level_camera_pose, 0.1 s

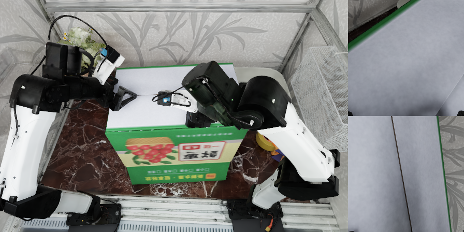R 39 444 364, -31 62 72, 13 -72 68, 93. L -166 471 420, 59 61 52, 70 -7 -71, 93. Camera 878, -2 83 56, 100 3 0
R510611341469562572513428568093 L459618355559561552570493429093

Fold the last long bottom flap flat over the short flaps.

R509614340471566569512431571093 L464619350569560539561479424093
